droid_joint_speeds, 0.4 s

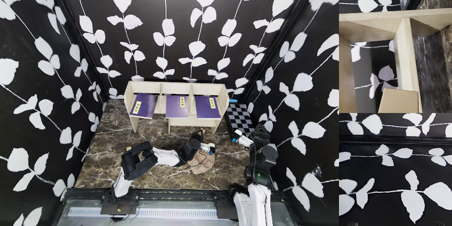R joints -18 29 26 4 1 -91, 265 -397 299, 94 -34 1, 0 2 100, 69. L joints -65 116 66 38 -33 86, 323 -144 161, 85 -49 -19, -15 13 -98, 31. Camera -113 52 893, 63 -1 -78, 1 -100 2

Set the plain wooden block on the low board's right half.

[-0.15, 0.07, 0.00, 0.07, -0.12, 0.01, 0.25, 0.00, 0.09, 0.12, -0.01, -0.01, 0.00, 1.00]
